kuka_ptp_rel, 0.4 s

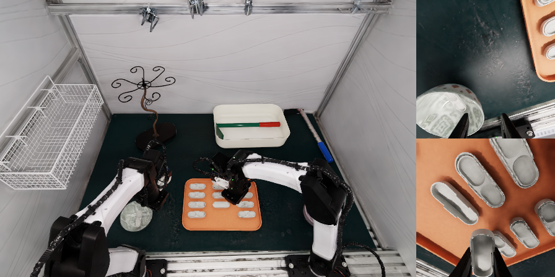R joints 49 111 82 -63 0 0, 227 -45 59, -3 -4 -100, 75 -66 0, 23. L joints -15 75 53 -68 0 12, 194 253 102, 0 -1 -100, -45 -89 1, 37. Camera -142 77 865, 65 -3 -76, -3 -100 1

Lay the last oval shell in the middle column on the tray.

R: PTP_REL {A1 5.95, A2 2.01, A3 2.14, A4 0.08, A5 0.19, A6 -10.45}
R: GRIP(17.7)
L: PTP_REL {A1 13.94, A2 -2.41, A3 -1.63, A4 -0.85, A5 0.47, A6 1.48}
L: GRIP(38.8)
